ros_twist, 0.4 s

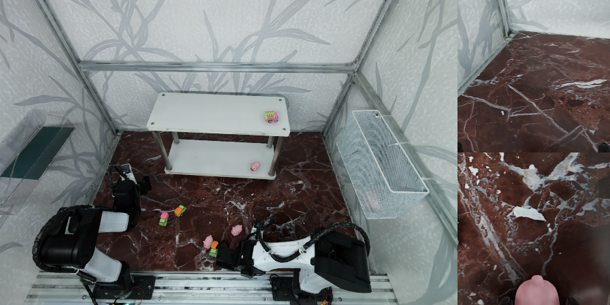R 133 -149 22, 52 -18 -83, -31 -95 2, 35. L 385 355 98, 89 34 -30, 34 -94 -6, 91. Camera -110 -52 894, 62 0 -78, 1 -100 0

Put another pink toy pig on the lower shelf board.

right_twist: {linear: {x: 0.000, y: 0.001, z: 0.000}, angular: {x: -0.01, y: 0.00, z: 0.01}}
right_gripper: {position: 0.019}
left_twist: {linear: {x: 0.000, y: 0.000, z: 0.000}, angular: {x: 0.00, y: 0.00, z: 0.00}}
left_gripper: {position: 0.091}
